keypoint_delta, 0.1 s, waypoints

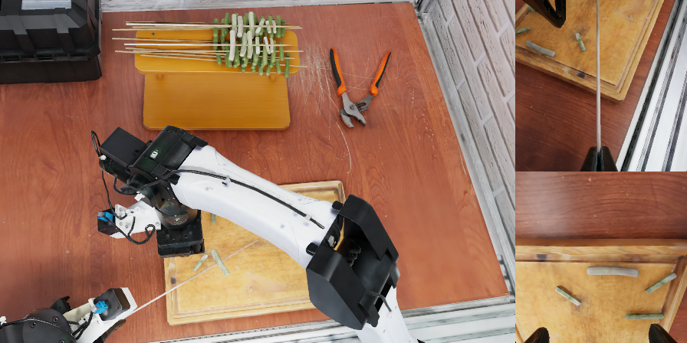R -45 775 234, 4 100 -4, -15 5 99, 69. L -133 767 88, 60 71 38, 54 1 -84, 1. Camera 872, 9 91 40, 99 -10 0

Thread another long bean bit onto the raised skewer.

R495534505489504503495497513 L501499501497501503502501495
